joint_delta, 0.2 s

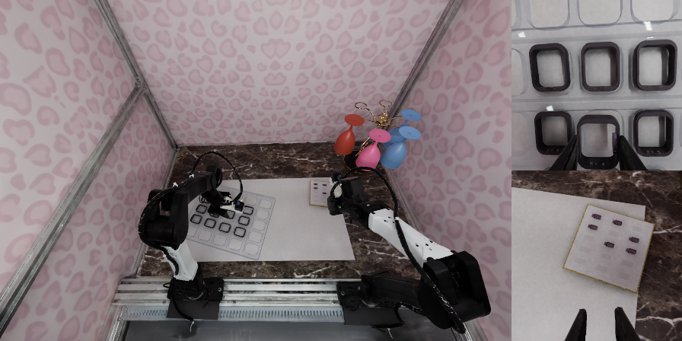R joints 16 72 42 -23 2 3, 315 -221 108, 57 12 -81, 21 -98 0, 27. L joints -6 103 64 -53 19 101, 293 215 42, -8 -33 -94, -96 29 -3, 37. Camera -117 36 887, 60 6 -79, 4 -100 -5

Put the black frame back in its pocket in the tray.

R500500500500500500503 L501519503496499501496
